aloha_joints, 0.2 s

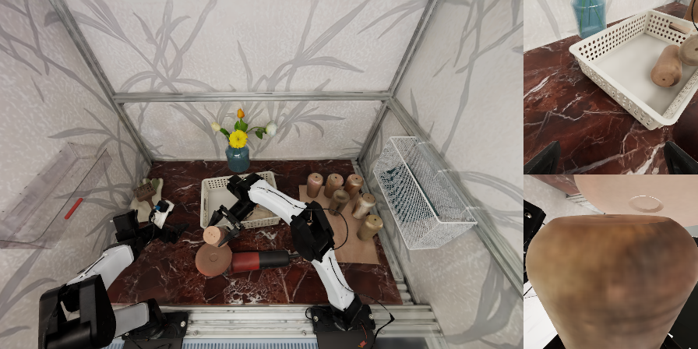R joints 42 129 114 -78 -75 74, 213 104 217, -65 71 -25, -68 -70 -23, 59. L joints 16 75 30 1 45 33, 328 273 127, 69 -55 -48, -62 -78 1, 95. Camera -91 -45 878, 64 -1 -76, -4 -100 -1
[0.288, 1.306, 0.528, 0.025, 0.792, 0.578, 1.00, 0.731, 2.251, 1.994, -1.366, -1.314, 1.284, 0.63]

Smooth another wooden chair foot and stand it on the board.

[0.288, 1.306, 0.528, 0.025, 0.792, 0.578, 1.00, 0.732, 2.224, 2.012, -1.355, -1.408, 1.602, 0.20]
